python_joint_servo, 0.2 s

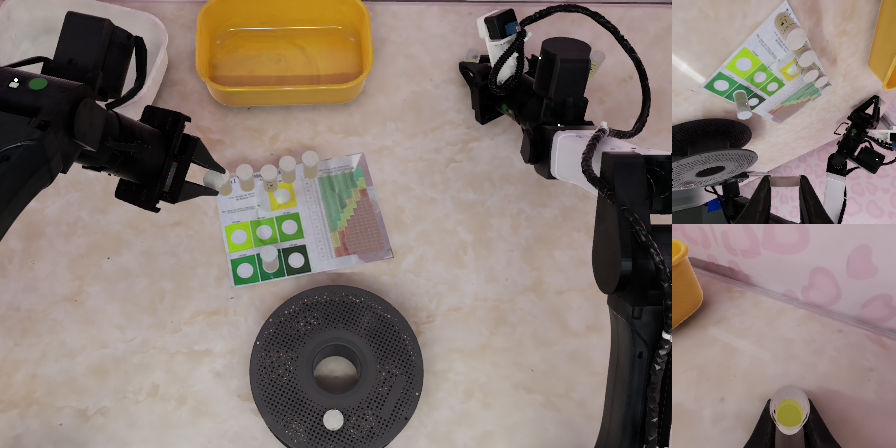R joints 0 142 90 23 -26 -13, 623 -226 21, 78 44 -44, 49 -87 -1, 20. L joints -14 104 88 -56 34 -83, 369 116 167, 10 -60 -79, 88 -32 35, 22. Camera 20 -6 877, 38 -2 -92, -1 -100 2
right.servo_j([-0.001, 2.482, 1.573, 0.409, -0.451, -0.234])
right.gripper.move(0.020)
left.servo_j([-0.240, 1.823, 1.534, -0.973, 0.599, -1.451])
left.gripper.move(0.022)

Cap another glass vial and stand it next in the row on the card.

right.servo_j([0.023, 2.327, 1.466, 0.343, -0.541, -0.292])
right.gripper.move(0.000)
left.gripper.move(0.000)
